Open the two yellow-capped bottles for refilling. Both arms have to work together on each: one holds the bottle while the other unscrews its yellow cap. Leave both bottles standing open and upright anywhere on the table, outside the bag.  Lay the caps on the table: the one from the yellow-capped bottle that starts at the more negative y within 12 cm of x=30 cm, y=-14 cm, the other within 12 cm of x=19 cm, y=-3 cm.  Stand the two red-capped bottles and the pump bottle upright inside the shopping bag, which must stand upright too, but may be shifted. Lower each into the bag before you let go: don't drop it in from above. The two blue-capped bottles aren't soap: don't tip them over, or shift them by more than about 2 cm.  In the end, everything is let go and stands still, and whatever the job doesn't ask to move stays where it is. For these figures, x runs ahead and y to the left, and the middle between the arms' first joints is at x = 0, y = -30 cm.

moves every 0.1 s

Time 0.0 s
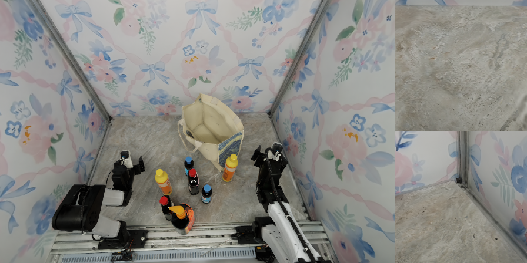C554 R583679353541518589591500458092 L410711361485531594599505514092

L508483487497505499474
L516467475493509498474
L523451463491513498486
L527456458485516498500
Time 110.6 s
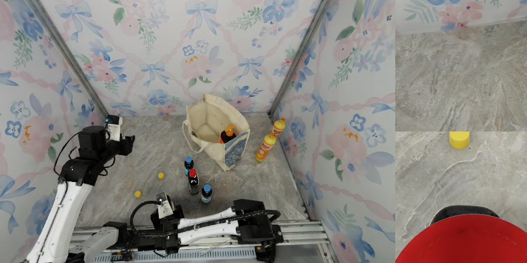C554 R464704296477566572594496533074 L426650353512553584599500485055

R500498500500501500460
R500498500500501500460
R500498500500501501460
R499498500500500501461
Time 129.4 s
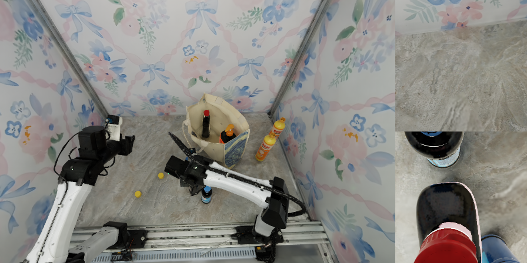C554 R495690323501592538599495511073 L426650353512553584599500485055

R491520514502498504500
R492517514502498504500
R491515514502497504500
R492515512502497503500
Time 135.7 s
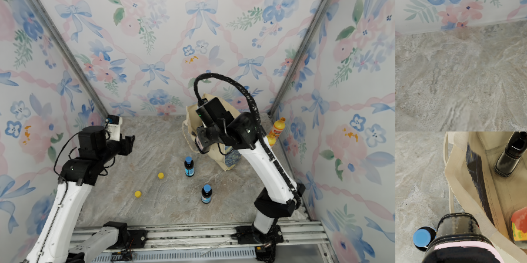C554 R506636347475575562591496541040 L426650353512553584599500485055

R498477507509501507490
R499483505507501505490
R500489504505501503490
R500494502503501502490
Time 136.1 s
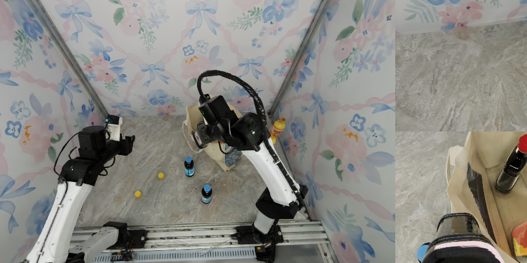C554 R505632348472569567591498540040 L426650353512553584599500485055

R499497501
hold
R499503500
R499504500
R498504500
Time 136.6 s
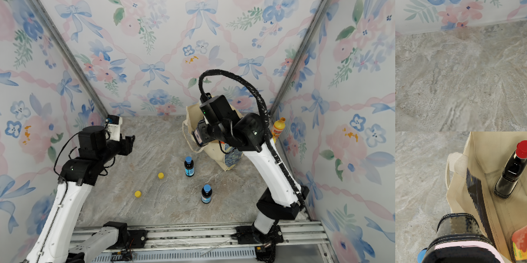C554 R506630348472568568592498540039 L426650353512553584599500485055

R499504500
R499502500
R499502500
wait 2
R506499513501499500490
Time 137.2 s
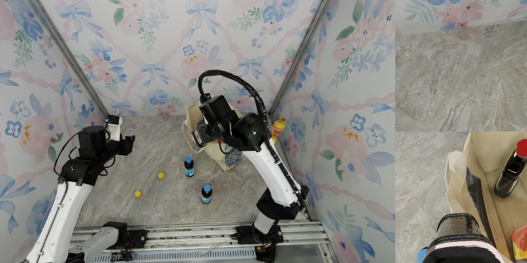C554 R505631348472568568592498540039 L426650353512553584599500485055

R513497526502498501490
R515496532503498501490
R512504536501496500490
R505513536499494499490
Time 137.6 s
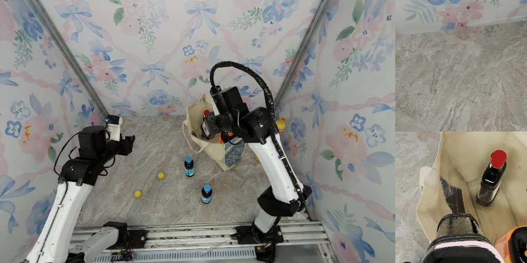C554 R514630358475566570593497536039 L426650353512553584599500485055

R499519535497492499490
R495528536494492499490
R494534535492492498490
R492536533491492498490
